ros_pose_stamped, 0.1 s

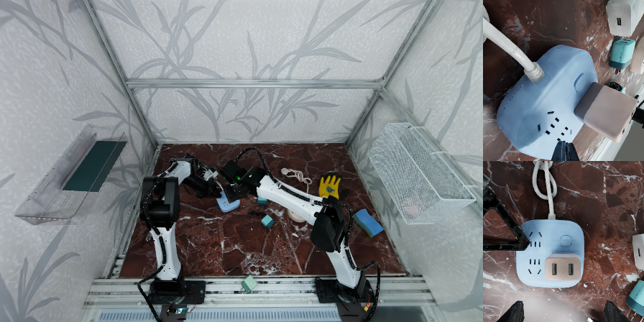R 342 95 130, 38 21 -90, 45 -89 -2, 61. L 365 173 60, -13 -72 -68, -3 -68 73, 0. Camera -80 77 864, 63 -1 -78, -1 -100 1
right_pose: {position: {x: 0.3420, y: 0.0955, z: 0.1303}, orientation: {x: -0.949, y: -0.223, z: -0.216, w: 0.059}}
right_gripper: {position: 0.0609}
left_pose: {position: {x: 0.3647, y: 0.1726, z: 0.0599}, orientation: {x: 0.915, y: -0.041, z: -0.053, w: 0.397}}
left_gripper: {position: 0.0000}

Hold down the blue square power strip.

right_pose: {position: {x: 0.3400, y: 0.0956, z: 0.1111}, orientation: {x: -0.954, y: -0.223, z: -0.197, w: 0.042}}
right_gripper: {position: 0.0614}
left_pose: {position: {x: 0.3688, y: 0.1623, z: 0.0618}, orientation: {x: 0.903, y: -0.042, z: -0.046, w: 0.425}}
